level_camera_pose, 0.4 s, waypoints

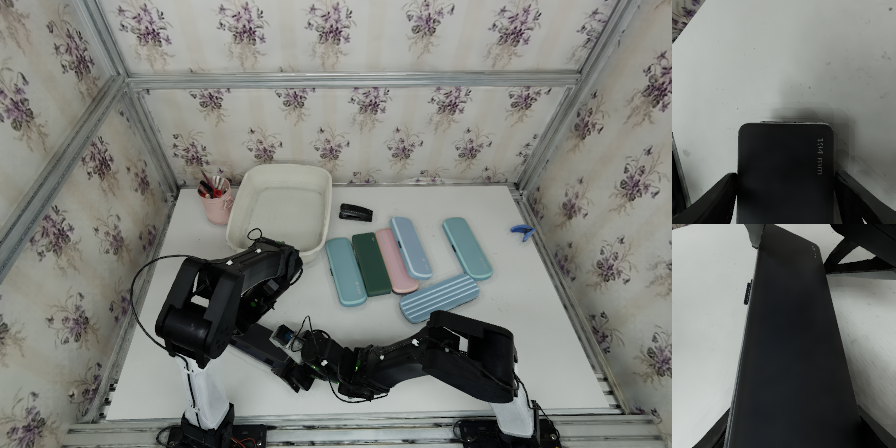R -113 863 321, -75 55 36, 45 2 89, 70. L -232 831 391, -58 80 -15, 40 44 80, 67. Camera 878, 0 77 64, 100 -1 0
R472716330425555536545502589070 L442708348442580485540544580067

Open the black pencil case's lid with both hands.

R471716329424555534542501591027 L441706347433565464531568566027
